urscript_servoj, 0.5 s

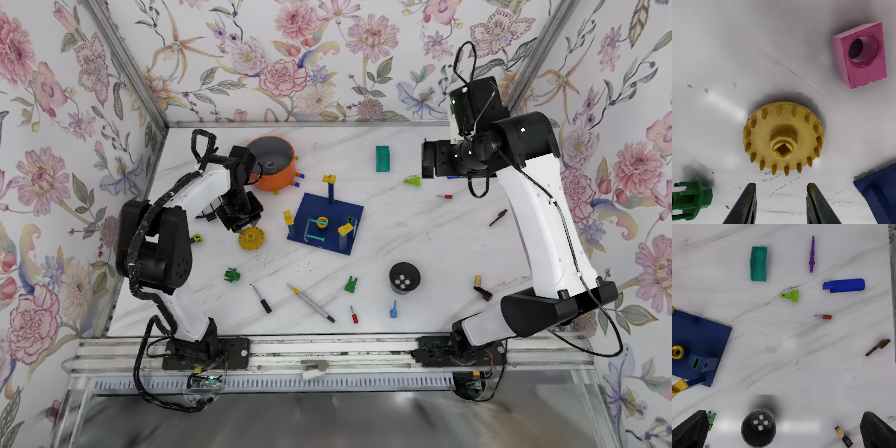R joints 18 84 110 -85 9 15, 303 -234 337, 52 0 -85, 1 -100 1, 94. L joints -13 103 74 -62 0 -48, 312 233 74, -1 1 -100, 59 -81 -1, 31. Camera -159 4 903, 50 -1 -87, -1 -100 0
servoj([0.3114, 1.4741, 1.9239, -1.4864, 0.1633, 0.2554]) # right
rq_move(0) # right
servoj([-0.2330, 1.7943, 1.2958, -1.0834, -0.0044, -0.8456]) # left
rq_move(170) # left

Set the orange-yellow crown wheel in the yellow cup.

servoj([-0.2351, 1.8237, 1.2089, -0.9605, -0.0050, -0.8662]) # left
rq_move(137) # left
